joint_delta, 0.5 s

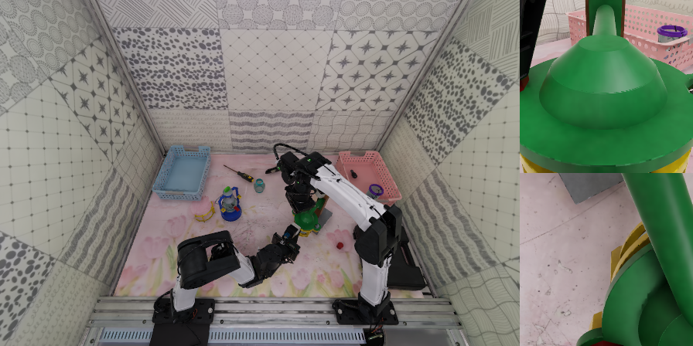R joints 38 113 114 -89 0 104, 297 -76 181, 1 1 -100, -92 -39 -2, 23. L joints -69 111 34 71 -27 -1, 236 -86 121, 75 -66 -10, -66 -75 0, 4. Camera -112 59 886, 63 0 -77, 1 -100 1

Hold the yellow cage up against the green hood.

R500500501498499491513 L500500500500500500496
